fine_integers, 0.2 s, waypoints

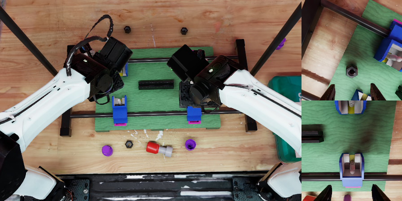R 246 -104 103, 17 1 -99, -1 -100 -1, 57. L 299 163 90, 31 15 -94, 45 -89 1, 46. Camera -7 3 846, 32 3 -95, -1 -100 -3
24565,-10422,10260,-31242,158,-2595,5741,29885,16275,8974,-29406,-6961,-5277,4630

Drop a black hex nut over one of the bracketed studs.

24566,-10423,10261,-31230,156,-2607,5696,30397,16488,6861,-29432,-7108,-5373,4596
